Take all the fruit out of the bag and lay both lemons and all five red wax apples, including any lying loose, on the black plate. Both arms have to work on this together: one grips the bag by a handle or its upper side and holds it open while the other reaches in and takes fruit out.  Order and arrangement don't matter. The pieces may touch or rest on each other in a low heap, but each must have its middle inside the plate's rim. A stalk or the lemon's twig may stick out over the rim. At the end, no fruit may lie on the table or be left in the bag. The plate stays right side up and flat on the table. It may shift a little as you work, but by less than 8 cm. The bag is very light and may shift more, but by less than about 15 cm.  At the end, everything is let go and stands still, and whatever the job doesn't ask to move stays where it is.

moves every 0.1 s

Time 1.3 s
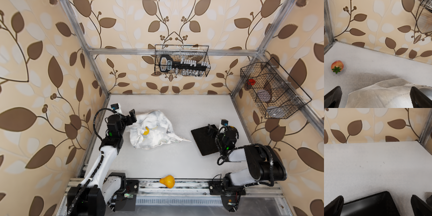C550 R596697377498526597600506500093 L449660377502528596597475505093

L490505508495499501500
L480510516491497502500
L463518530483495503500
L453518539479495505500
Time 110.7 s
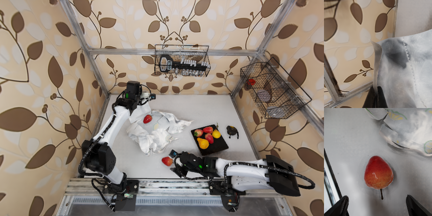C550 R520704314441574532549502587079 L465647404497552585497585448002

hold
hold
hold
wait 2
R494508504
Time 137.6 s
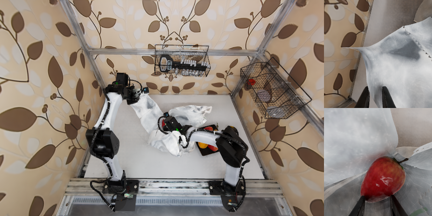C550 R511702375468571563589500545033 L466656402534577554523549416016

R470453462507471505500 L444472550528490527484
R465455466507471506500 L442472552529489529484
R465456466507471506500 L442472553529489529490
R465456467508471506500 L442472553529489529490
R464455466508471506500 L442471553529489529490
R464456466507471506500 L442471553529489529490
R464456467507471506500 L442472553529489529490
R464456467507471506500 L442471553529489529490
R464456467508471506500 L442471553529489529490
R464456466507471506500 L442472553529489529490
R464456466507471506500 L442471553529489529490
R464456466507471506500 L442471553529489529490
R500500500500500500500 L442471553529489529490
L442471553529489529490
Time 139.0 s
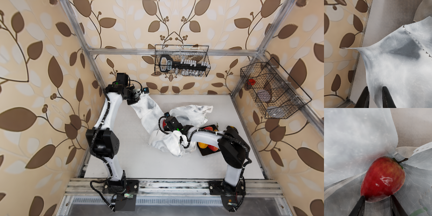C550 R512702374469571563589500545033 L467656402535577553523548416016

R498498498 L442472553529489529490
R498497492499497500500 L442472549528488527490
R499495489499496500500 L443471547527488527490
R499494489498496500500 L442471547527488527490
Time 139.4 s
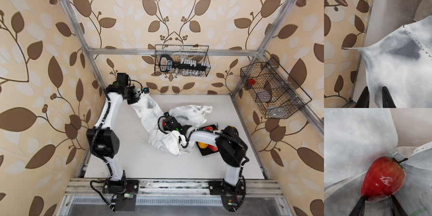C550 R511703376470570564590499543033 L467656403535576555521551416016

R498494489499496500500 L442470546527487527490
R498494489498496500500 L442470546527487527490
R489495494499497502500 L442470546527487527490
R479496498500497503500 L442470546527487527490
R467498504501498505500 L442470545526487526490
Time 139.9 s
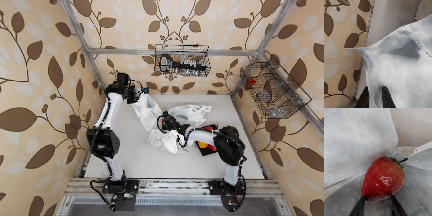C550 R509703378470570565590499543033 L465656405532575558519555418016

R460498507502499507500 L445472542524487524490
R455498508502499508500 L449473538522487520490
R453496508503500509500 L456474535520488517490
R452494509503501510500 L463475531518489514490
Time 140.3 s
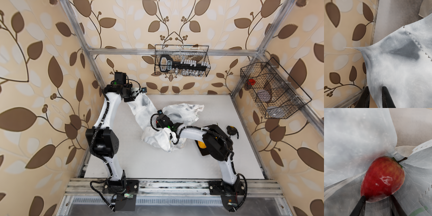C550 R498707385468567567591502542031 L458655409522574564515562423015

R451493509503501511500 L471477528516490511490
R450492510504501511500 L479478524515492508490
R449491510504502512500 L486479520513493505490
R449491509504502512500 L492481516511495502490
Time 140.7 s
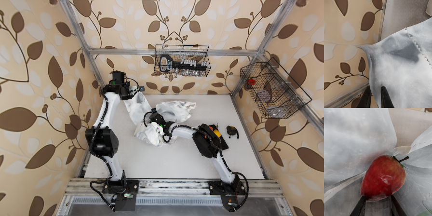C550 R486709392466563570592506539031 L452652413511570571513569429012

R448491508504501512500 L498486511508497500490
R454491504503501510500 L503490507505500498488
R458492500502500509500 L507494503502501497489
R469491492501499507500 L509497500500502496491
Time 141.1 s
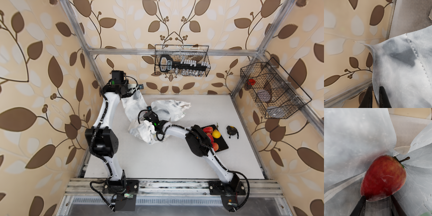C550 R477710398466558574593509536031 L449649416506566575513574434008

R476490487500497506500 L510500498499503496492
R481490484499496505500 L510501497499503496493
R481490484499496505500 L509501497499503496493
R481490483499496505500 L509501498499503497493
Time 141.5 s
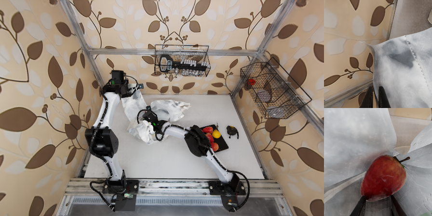C550 R475710399466557575593510535031 L449649416507565575515574435007

R481490483499496505500 L508501498499503497493
R482490485499495505500 L507501498499503498494
R482490487500495505500 L505501498
R484489489500495504500 L504500499
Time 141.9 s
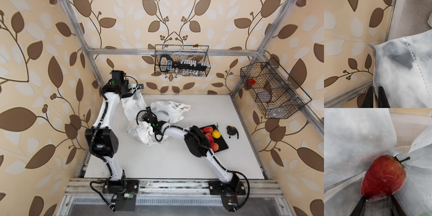C550 R475711397467558574594511533031 L450649415508566575515573433006

R485488491501495504500 L504499500
R486488493501495504500 L504499500
R487488495502495503500 L503498501
R487488495502495503500 L504498501
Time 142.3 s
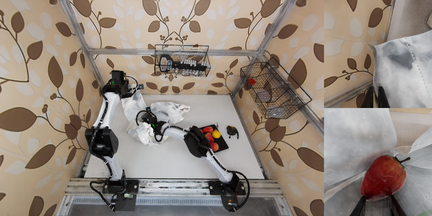C550 R475711396467559574594512533031 L450650415508567574515573433006

R488488495502495503500 L503498501
R488488496502495503500 L503498501
R489488496502495503500 L503498501
R489488496502496503500 L503498501
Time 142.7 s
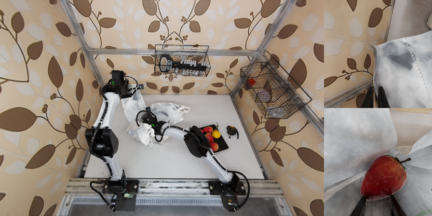C550 R474711396467559574594512533031 L450650415508567574515573433006

R489488497502496503500 L503498501
R490488497502496503500 L503498501
R489488497502496503500 L503498501
R489488497502496503500 L503498501
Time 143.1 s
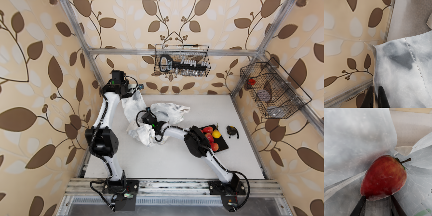C550 R474711396466559574594512533031 L450650415508567574515573433006

R490488497502496503500 L503498501
R490488497502496503500 L503498501
R490488497502496503500 L503498501
R490488497503496503500 L503498501
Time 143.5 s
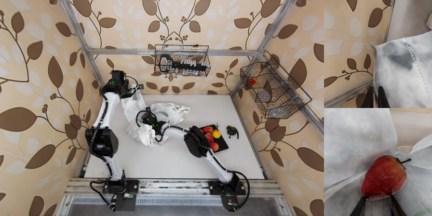C550 R474711396466559573594512533031 L450650415508567574516573433006

R490488497503496503500 L503498501
R490488497503496503500 L503498501
R490488497503496503500 L503498501
R490488497503496503500 L503498501
R490488497503496503500 L503498501
R490487497503496503500 L503498501
R490488497503496503500 L503498501
R490488497503496502500 L503498501
R490487497503496502500 L503498501
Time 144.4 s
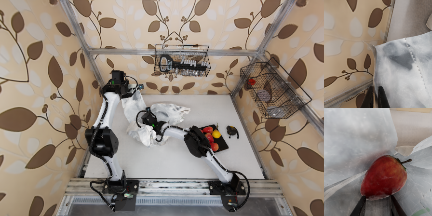C550 R474711396466559573593512533031 L450650415508567574516572433006

R490488497503496502500 L503498501
R490487497503496502500 L503498501
R490487497503496502500 L503498501
R490487497503496502500 L503498501
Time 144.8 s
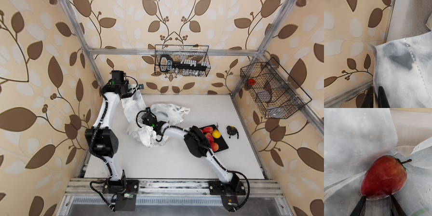C550 R474711396466559573593513533031 L450650415508567574516572433006

R491487498503496502500 L503498501
R491488498503497502500 L503498501
R491487498503497502500 L503498502
R491487498503497502500 L503498502
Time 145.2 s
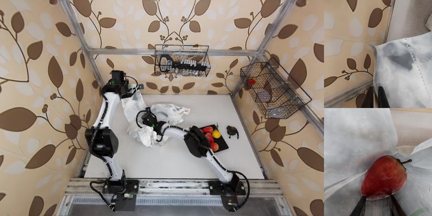C550 R474711396466559573593513534031 L450650415508567574516572433006

R491487498503497502500 L503498501
R491487498503497502500 L503498502
R491487498503497502500 L503498502
R491487498503497502500 L503498502
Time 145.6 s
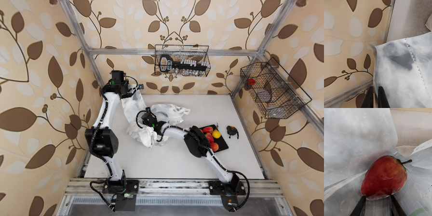C550 R474711396465559573593513534031 L450650415508567574516572433006

R491487498503497502500 L503498502
R491487498503497502500 L503498502
R491487498503497502500 L503498502
R491487498503497502500 L503498502
R491487499506496503500 L503498502
R490488499509496505500 L503498502
R489488500512495506500 L503498502
R490488499514495506500 L502499502
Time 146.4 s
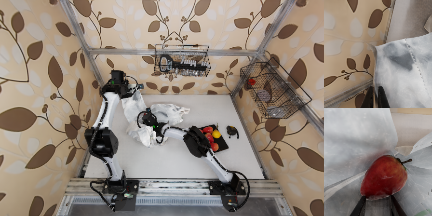C550 R473712396463554575592516535031 L450649414509567574517572433006

R490487498514495505500 L502500504
R491486498514494503500 L501501505502502503494
R491485498512495501540 L500502507502502504494
R492484497510495499540 L499503508502502505494
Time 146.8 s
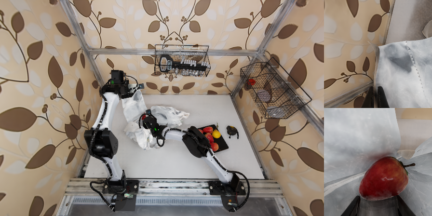C550 R472713396458548577590518539047 L452648413513567573518571432004

R495484499508498499540 L496504509502500505500
R499485502507500500524 L494505509501498503500
R500486501506500500515 L493505508501497503500
R503491501503503501500 L493506508500494500497
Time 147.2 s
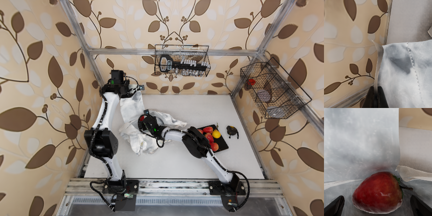C550 R469709395454543578588513546091 L453648413514566574509573432003

R506496502500504502500 L493506508500492499497
R507498503500505502500 L494505508500492498497
R507498503499505502500 L494505507500493498497
R507498503499505502500 L494504507500493498497
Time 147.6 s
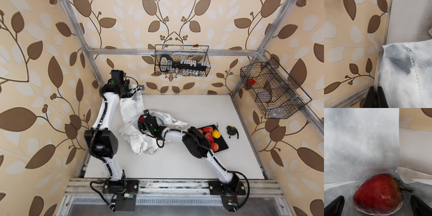C550 R469709395454543578588512546091 L453648413513566574509573432003

R507498503499505502500 L495505507500493498497
R507498503499505502500 L495504507500493498497
R507498503499505502500 L494504507501493498497
R507498503499505502500 L495504507500493498497
R507498503499505502500 L495505507500493498497
R507498503499505502500 L495504507500493498497
R507498503499505502500 L495504507500493498497
R506498503499505502500 L495504507501493498497
R506498503499505502500 L495504507501493498497
R506504502501505500500 L495504507500493498497
R505509501502504498500 L495504507500493498497
R503513503503504497500 L495505507500493498497
R501516505504504495500 L495505507500494498497
R499518508504504495500 L495504507501494498497
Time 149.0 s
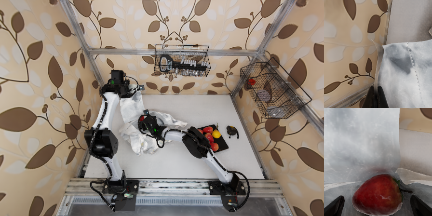C550 R469709395454542578588510546091 L453648413513566574509573432003

R497520510504503495500 L495504507501494498497
R499521509503504495500 L495505507500493498497
R502521506501504496500 L496506506500493497497
R504521504500504496500 L497506505499494497497
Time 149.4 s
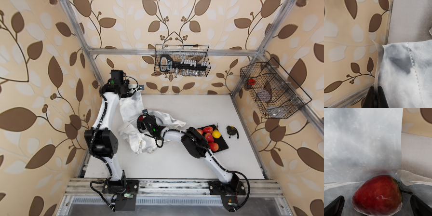C550 R467708397454540579588508547091 L452647414512566574508574433003

R504521504500504496500 L497506505499494497497
R504521504500504496500 L497506505499494497497
R504521504500504496500 L497506505499494497497
R504521504500504496500 L497506505499494497497
R504521504500504496500 L497506505499494497497
R504521504500504496500 L497506505499494497497
R504521504500504496500 L497506505499494497497
R504521504500504496500 L498506505499494497497
R504521504500504496500 L497506505499494497497
R504521504500504496500 L497506505499494497497
R500500500500500500500 L497506505499494497497
L498506505499494497497
L498506505499494497497
L497506505499494497497
R503494493498497498500 L497506505499494497497
R505487487497494496500 L497506505499494497497
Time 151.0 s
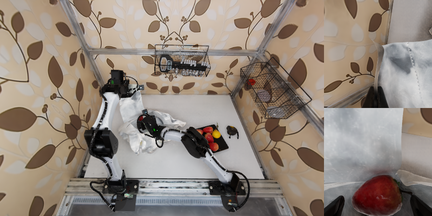C550 R468708396453541579587508548091 L452648414512566574509574433003

R514479473495490492480 L497506505499494497497
R518471463494486490480 L497504506500495498497
R527465454494484490479 L499496504503496501497
R529458448496481492485 L497486504507497505497
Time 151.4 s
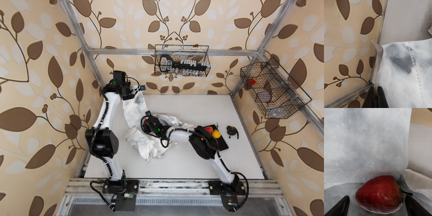C550 R476707388454553571585503553076 L455651411516571569517567427004

R530453444498480495484 L496476505511498509497
R528450442501479497485 L491467507515497512496
R522450444503479500490 L485461509518496514495
R519455446503479500490 L481461512519495517493
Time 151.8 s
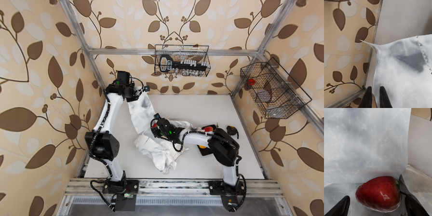C550 R495698373455561565583502556076 L465649404523573565520562424010

R509464453503479500490 L476463515520495519491
R501472458502479500490 L472464517520494521489
R490478466503479500490 L468464519521493522488
R484483471502480500490 L467463519521491523487
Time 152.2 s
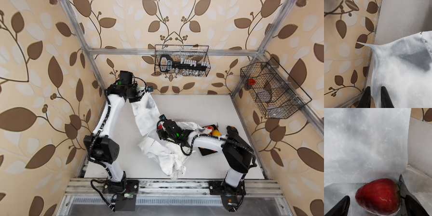C550 R502693367454561564582502557076 L470645400526572565518562424013

R480486474502480500490 L466462519522491523490
R479487475502480500490 L468461517522491523490
R480489475502480499490 L470461515521491522490
R480491476502480499490 L473461514521491522490
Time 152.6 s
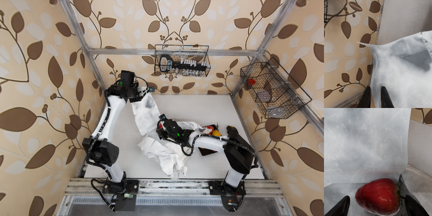C550 R501691367452560564582503558076 L471641398521570568515567427013

R481493476502481498490 L475462512520491520490
R482495476502481497490 L477463511519491519490
R483497477502482496490 L479463510519492517490
R485498477502482495490 L481464509518492516490
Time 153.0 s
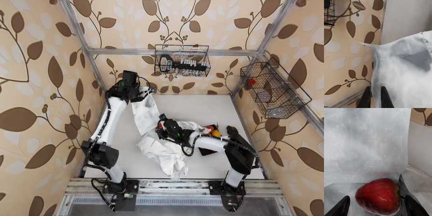C550 R500689366450558564581506558075 L472638396516568572512571431013

R486500478502482495490 L480467511517493515490
R487502478502482494490 L479471512515493513490
R487503479502483493490 L479473514514494512490
R488503479502483493490 L478474515514494511490
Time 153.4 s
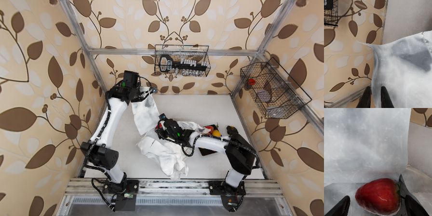C550 R500689366449558564581506559075 L472636395514567573510573432013

R488503479502483493490 L478474515514494511490
R488504479502483493490 L478474515514494511490
R488503479502483493490 L478474515514494511490
R488503479502483493490 L478474515514494511490
R488503479502483493490 L478474515514494511490
R487503479502483493488 L479474515514494511490
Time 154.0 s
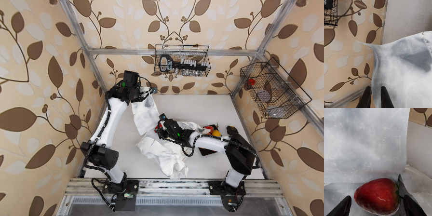C550 R500689366449558564581506559072 L472636395513567573510572432013

R487503479502483493489 L479474515514494511490
R487503479502482493490 L479474515514494511490
R487502479502482493491 L479474515514495511490
R487502479502482493491 L479474515514495511490
R500500500500500500490 L500500500500500500490
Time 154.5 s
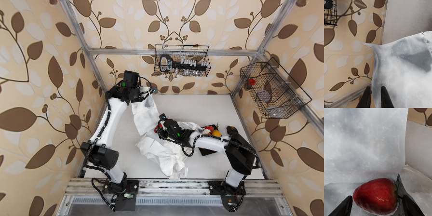C550 R500689366449558564581507559068 L472636395513567573510572432013

hold
hold
R499499500500499500494
R499499500500498500495
